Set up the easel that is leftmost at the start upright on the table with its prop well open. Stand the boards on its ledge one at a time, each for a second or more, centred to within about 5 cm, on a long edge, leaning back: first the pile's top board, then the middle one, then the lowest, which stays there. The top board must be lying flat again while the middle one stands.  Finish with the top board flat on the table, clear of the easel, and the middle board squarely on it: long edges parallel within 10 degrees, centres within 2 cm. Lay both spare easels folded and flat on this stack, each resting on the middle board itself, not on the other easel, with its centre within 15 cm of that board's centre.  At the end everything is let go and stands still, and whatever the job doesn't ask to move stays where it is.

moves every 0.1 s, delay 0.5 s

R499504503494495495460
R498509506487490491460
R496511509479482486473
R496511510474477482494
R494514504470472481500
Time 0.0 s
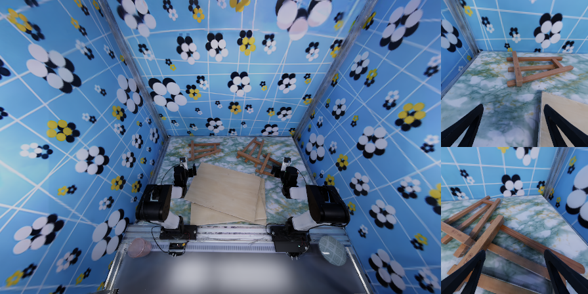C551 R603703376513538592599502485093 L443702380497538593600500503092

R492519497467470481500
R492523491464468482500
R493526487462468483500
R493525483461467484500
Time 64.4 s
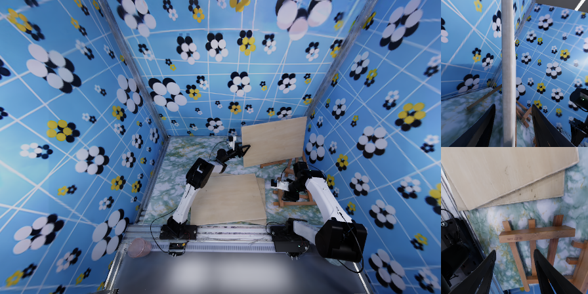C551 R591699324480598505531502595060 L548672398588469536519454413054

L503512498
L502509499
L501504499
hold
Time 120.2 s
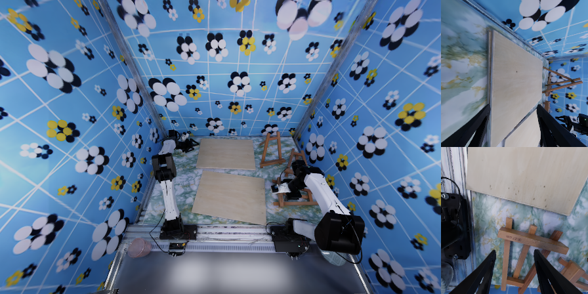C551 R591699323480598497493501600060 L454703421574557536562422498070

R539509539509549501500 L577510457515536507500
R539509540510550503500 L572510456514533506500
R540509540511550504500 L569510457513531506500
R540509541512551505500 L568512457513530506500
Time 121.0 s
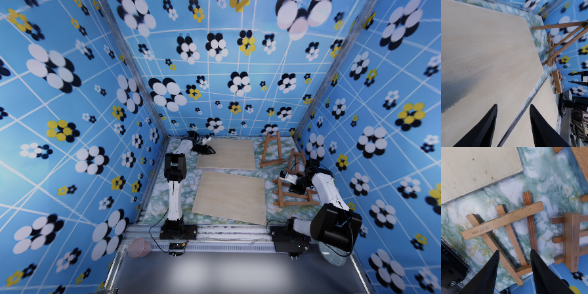C551 R609701336487597520558491581049 L491704404580560507554433450048

R540510540520551509500 L565518464516522508500
R538512536520547507500 L565517466517520507500
R535511533520544506500 L564517468518519507500
R530509529518535504500 L564521467518517506500
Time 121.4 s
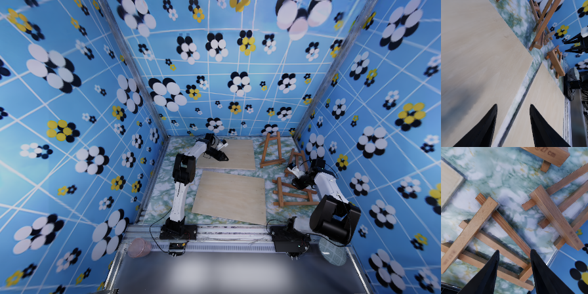C551 R620705345496594533590489542049 L515706390577563490537443427048

R527508526516528502500 L563526466518516507500
R521502521513518500500 L563531464517514506500
R516498515509511498500 L562533464517513506500
R512495512507506497500 L561532461517511504500
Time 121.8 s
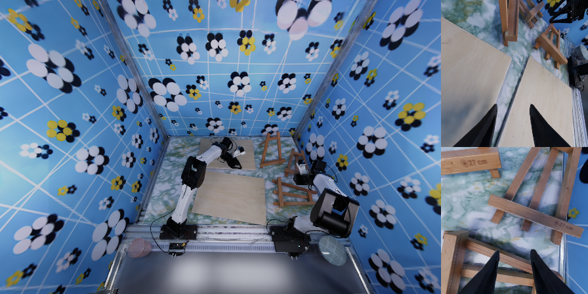C551 R628711353506589544600496496049 L537707375570568481518456412048

R510496509505504497500 L560528460517511503500
R509497508504503497500 L554526462516509501500
R508498507504503497500 L549525465515508500500
R507498506503502498500 L536527476512504500500
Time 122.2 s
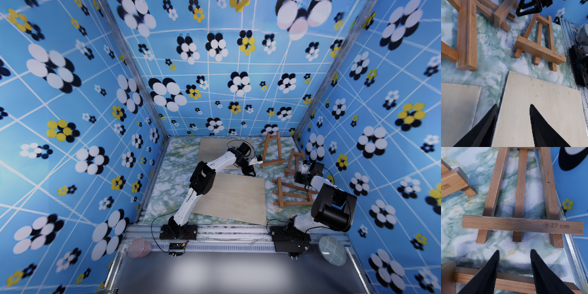C551 R633715357514585550596502472049 L559706360565573480500474403048

R505499503 L528529486510502500500
R503500502 L517528498507500501500
L509527506504498502500
L504525509503498502500
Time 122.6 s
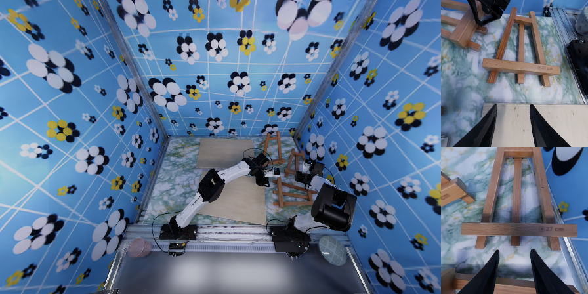C551 R634714359516584552595502468049 L579707343563575482484490402048

L502524508502498502500
L501525507502498503500
L501525506502498503500
L500523505501498503500
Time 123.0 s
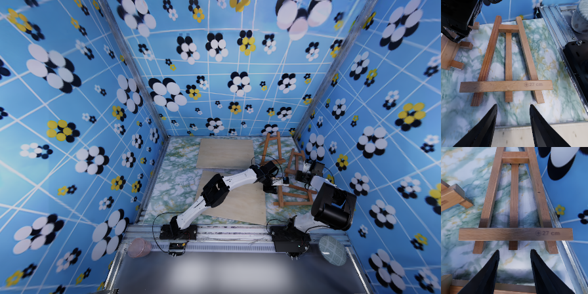C551 R635713360518582554594501467049 L587708334564575484478498402048

L500516503
L500506502
hold
hold
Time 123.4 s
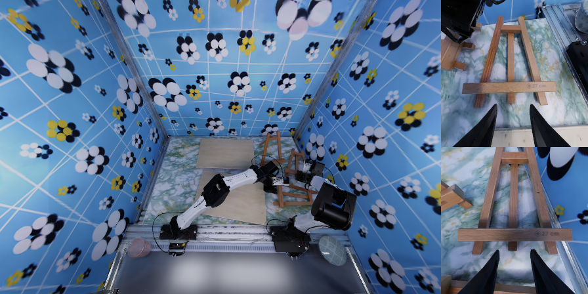C551 R636714360518582554594501467049 L588709335564575486479500402048

hold
hold
R499508502 L501507499
R499515503 L502513499
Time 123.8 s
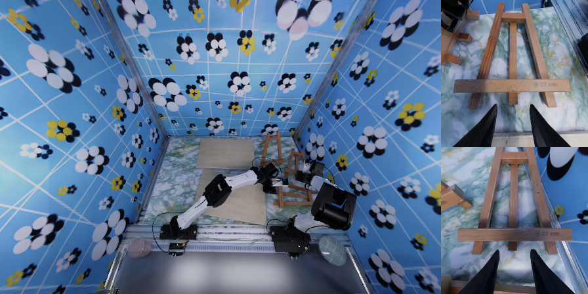C551 R636714360518582554594501467049 L588714336563577488480500402048

R498519505 L504518499
R498517505 L503521499
R499510507 L502520498
R501506507503500498500 L502516498
R500505507503499498500 L503512498
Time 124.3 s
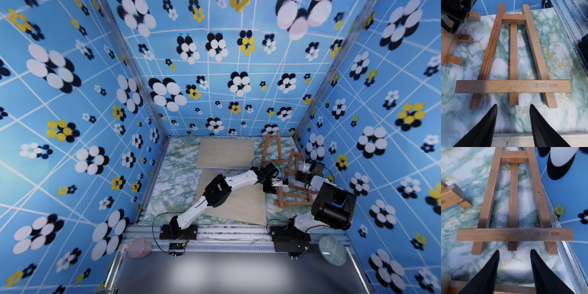C551 R636715360518582554594501467049 L588714336563576488480501402048

R500507506 L503512498
R499508506 L503513498
R499508506 L503514498
R498505505 L502511498
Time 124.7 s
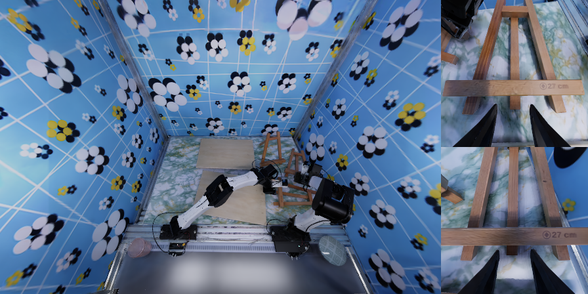C551 R636721360517584552594501467049 L589719337563577488480501402048

R498502504 L502507498
R498500503 L502502498
R497500502 L502501498
R497500502 L501502498
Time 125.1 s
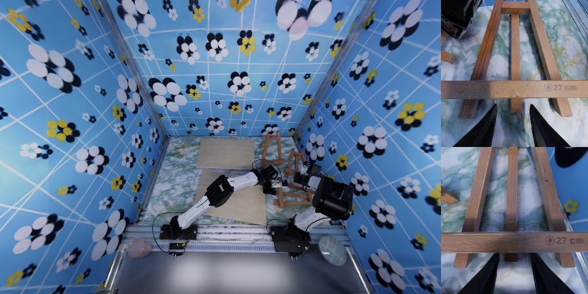C551 R637723361518583553594501467049 L589721337563576488480501402048

R497500502 L501502498
R497500502 L501502498
R497500502 L501502498
L501501498
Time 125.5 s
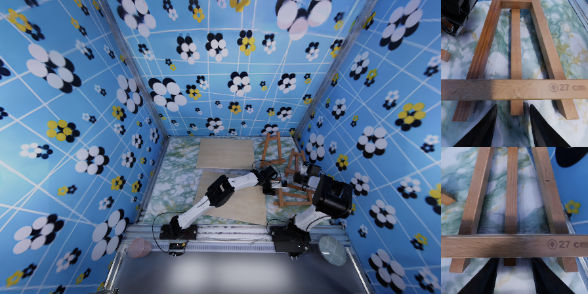C551 R637724362518583553594501467049 L589723337563577488480501402048

hold
L501498499
L501498500
L500498501
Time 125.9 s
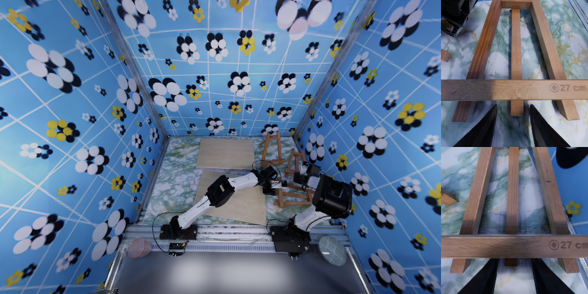C551 R636724362518582554594501467049 L589724337563577488481501402048

L500498501
hold
L500498501
hold
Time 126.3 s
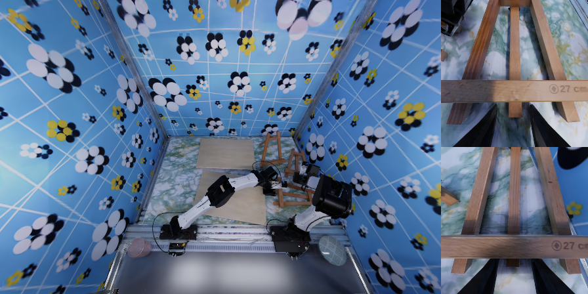C551 R636724362518582554595500468049 L590724337563577488481500402048

hold
R500500499500500500460 L500499500499500500460
R500500499500500500460 L500499500499500500460
R500500499500500500470 L500499500499500500471
R500500499500500500483 L500500500499500500483
R500500499500500500482 L500500500499500500483
R500500499499500500482 L500500500499500500483
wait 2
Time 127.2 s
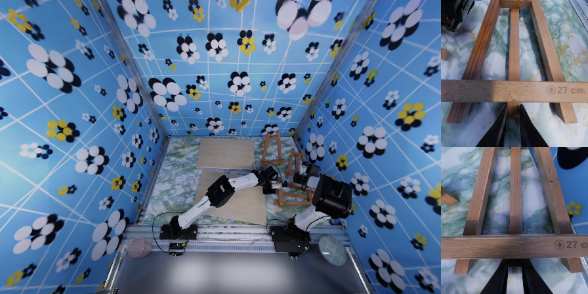C551 R636724362518582554595500467019 L590724337563577488481500402018

hold
hold
R504482507504500499490 L504490500501501497490
R507465514508500497490 L508480501501501495490
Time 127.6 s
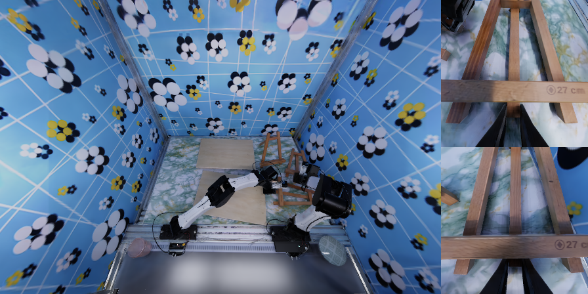C551 R636724362518582554595500467019 L590724337563577488481500402018

R507451513508501497490 L507475501501501495490
R507438514508501497490 L507469501501501495490
R509439516509500496490 L507470501502501494490
R508437516509500496490 L498467495500502496490
R506439512508500497490 L489464490499502498490
R504441508506500497490 L483460487498502499490
R501444510509499497490 L474456483498502499490
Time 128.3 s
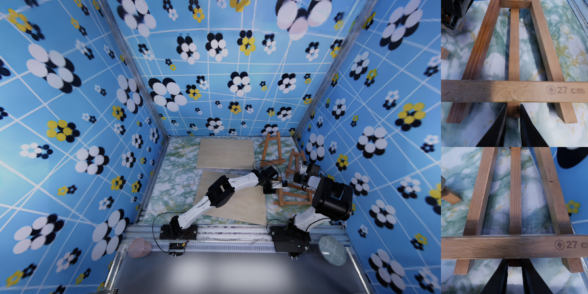C551 R635721361518583553594501467019 L590723337562577487481499402018

R498448510511498496490 L468456480497501500490
R494453510512497497490 L465456478497501500490
R494459512511497497490 L477459483498502497490
R491454514514496497490 L477458491498499496490
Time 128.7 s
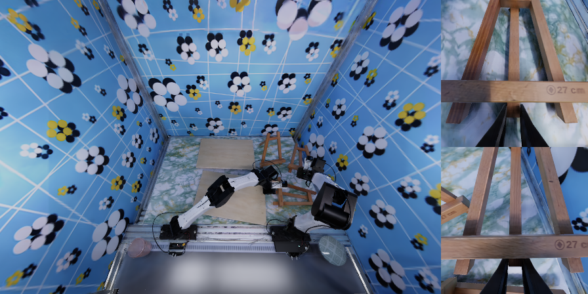C551 R636708363518582554594501467019 L588722335560579486481497402018

R487448515517494496490 L473457496499497496490
R483441515520493496490 L464456498498495497490
R486446515519494496490 L474457501499496495490
R484450513519494497490 L476455507501495493490
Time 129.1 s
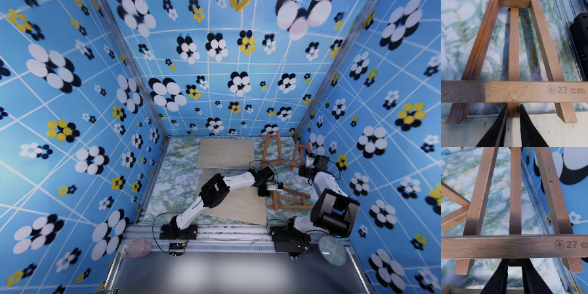C551 R635700362518581555595501468019 L576718329554583482482490402018

R482454509518493498490 L475457510501493493490
R478452507518492499490 L467458511501491494490
R482457507517493499490 L476460510502493494490
R480458506517493499490 L476459513503491493490
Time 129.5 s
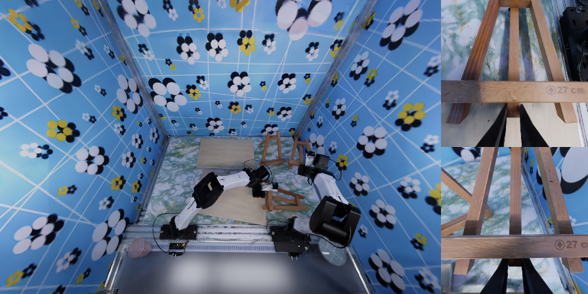C551 R631692362518577561596501472019 L566714327550584481486486402018

R477459505517492499490 L474460515503490493490
R473457503518491498490 L467462517503488494490
R479458505517492498490 L475464517504490494490
R478459505516492498490 L474464519505489494490
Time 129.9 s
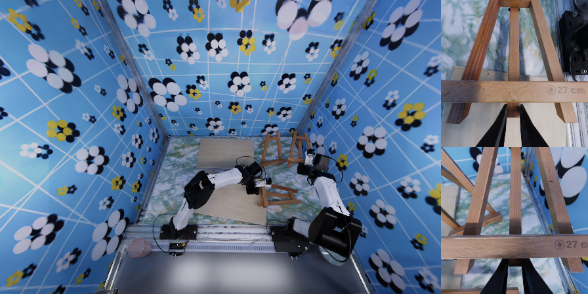C551 R626684362515571569597502477019 L556707331551584484495484401018

R475461504516491498490 L472465518506488494490
R470460502516490498490 L466465519506486495490
R475462502515492498490 L473467516506489495490
R474463503515491498490 L473468520507487495490
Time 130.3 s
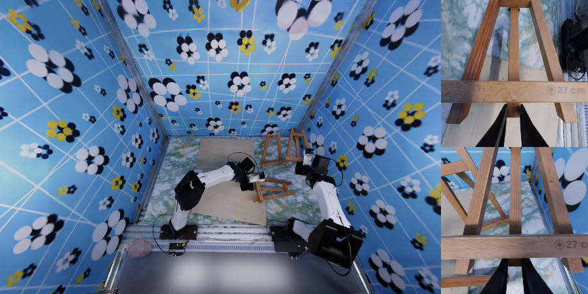C551 R619678361511565575598503483019 L547701335554584489506483402018

R471466504514490498490 L470471520507486495490
R466467503513490498490 L465474521506484495490
R462468503512489497490 L463474527508482495490
R462470504511490496490 L464474531509480495490
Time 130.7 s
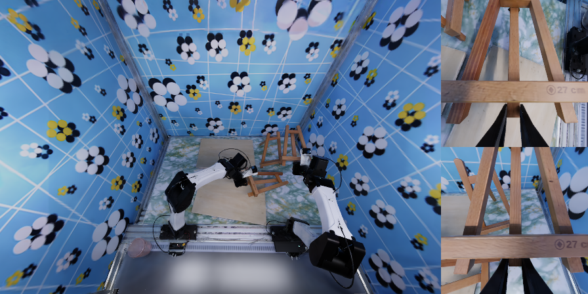C551 R612673360506560580600503491019 L538695341555583497518484403018

R468472504511492496490 L471476528509483495490
R468474506510493495490 L472480531510482495490
R467474507509494495490 L472483534510481495490
R471474508509495496490 L475484531511483496490
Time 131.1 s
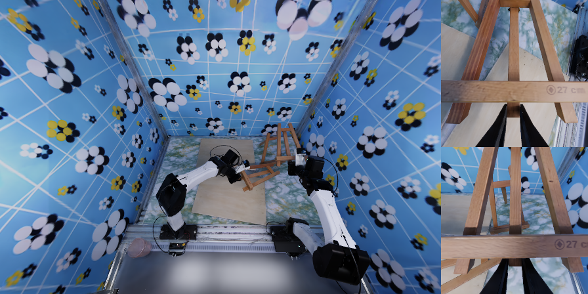C551 R601670360497557582600502502019 L528691346556583506533485407018

R471475513508496497490 L475485535511482496490
R471474519507498498490 L477486538512481496490
R471471521508499499490 L478486538513482496490
R471471524507501501490 L478491541513481496490
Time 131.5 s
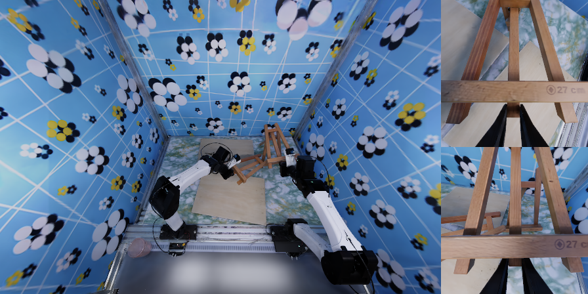C551 R588670359489558581599497515019 L518690354553583517550486415018

R473472526507504503490 L479495543513481497490
R473473529506505504490 L479499544512482498490
R473476530506506505490 L479504547511481498490
R475478531505508506490 L478509547511481499490
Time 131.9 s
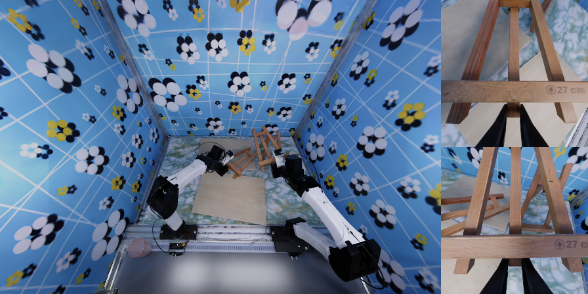C551 R577673359485563576597493525019 L510692363548583528565488425018

R475480532505508506490 L477510547511481499490
R483477527507507506490 L484502537511486499490
R483480527507508507490 L482501536512485499490
R482482529506509507490 L480502537513484499490
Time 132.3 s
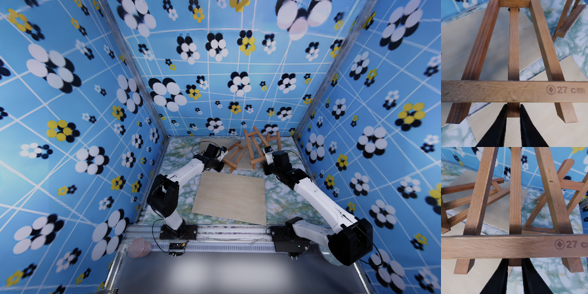C551 R568675363485567573596492527019 L504693371543582538576490435018

R477484534505509507490 L475506542513482499490
R481482529506508507490 L478503535511485500490
R484485528506508507490 L477505533511485500490
R484487529506509506490 L477505533512485500490
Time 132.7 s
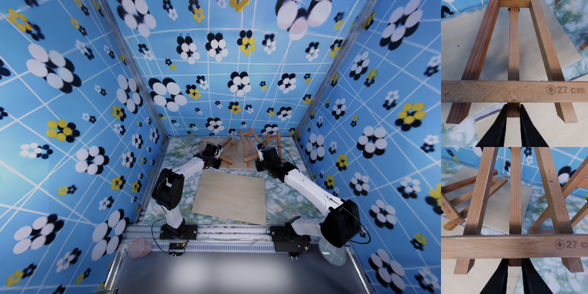C551 R561678369488572568597493523019 L497702382534582546586492450018

R480491533506510506490 L474509536513484500490
R483488529506508506490 L476506531512486500490
R482493529506509506490 L481509518509490501490
R480495532506511506490 L489509509506494502490
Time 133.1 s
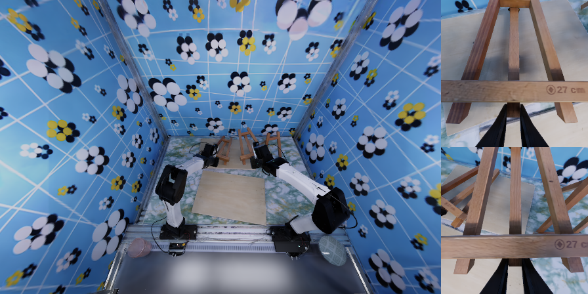C551 R555682374491575565598496518019 L491708390526581552593494463018

R479495533506510506490 L494506505506496502490
R478502531505510506490 L495505504505497502490
R479505531505511506490 L494504502504497502490
R481500530506511505490 L493503502503497502490
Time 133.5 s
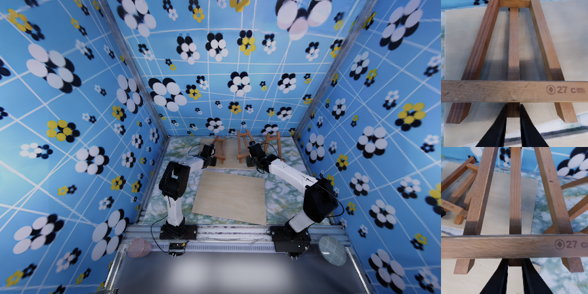C551 R551688379494578562599498512019 L485716396520581556596495474018

R480504529506511504490 L493503501503497503490
R480507528506511504490 L493502500503498503490
R483504527507510504490 L493502500503498503490
R484509525507510503490 L493502500502498503490
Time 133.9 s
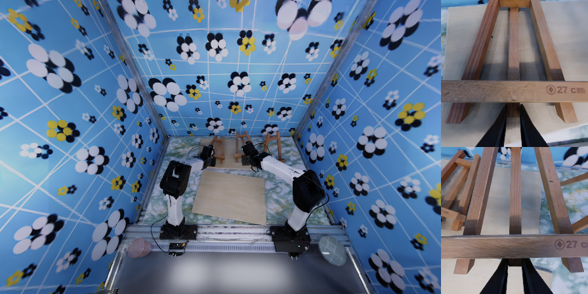C551 R546695384497581559600500505019 L484718397519579558597495476018

R485509524507510503490 L494501500502498503490
R484507526508509504490 L494501500502498503490
R486497524509507504490 L495500500502498502490
R492494520509505503490 L496500500
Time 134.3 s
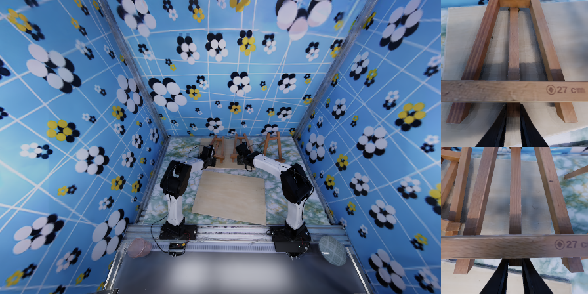C551 R541704388501583555600500497019 L485718398519579559597495476018

R495491516508504502490 L498499500
R496495513507503501490 L499498499
R497498512506503500490 L500498499
R498500510505502500490 L500498499
